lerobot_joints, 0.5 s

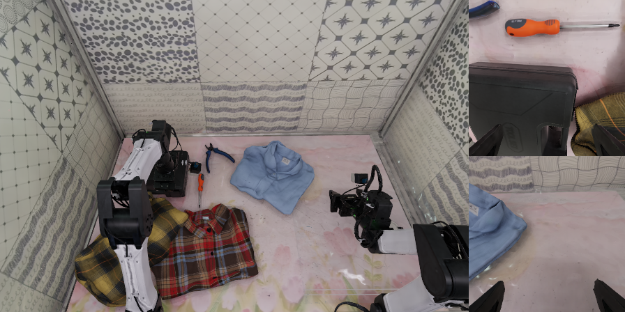R joints -1 90 23 42 -7 1, 386 -298 84, 90 9 -43, 6 -100 -6, 94. L joints 0 120 102 -61 -1 90, 450 305 103, 19 0 -98, -98 1 -19, 93. Camera -112 77 893, 64 0 -77, -1 -100 -1
{"right_j1.pos": -1.5, "right_j2.pos": 89.8, "right_j3.pos": 22.8, "right_j4.pos": 42.1, "right_j5.pos": -7.0, "right_j6.pos": 0.5, "right_grip.pos": 100, "left_j1.pos": -0.4, "left_j2.pos": 119.6, "left_j3.pos": 102.5, "left_j4.pos": -61.0, "left_j5.pos": -0.9, "left_j6.pos": 90.3, "left_grip.pos": 99}

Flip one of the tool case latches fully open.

{"right_j1.pos": -1.5, "right_j2.pos": 89.8, "right_j3.pos": 22.8, "right_j4.pos": 42.1, "right_j5.pos": -7.0, "right_j6.pos": 0.5, "right_grip.pos": 100, "left_j1.pos": -1.4, "left_j2.pos": 120.8, "left_j3.pos": 104.7, "left_j4.pos": -60.9, "left_j5.pos": -1.3, "left_j6.pos": 88.5, "left_grip.pos": 100}
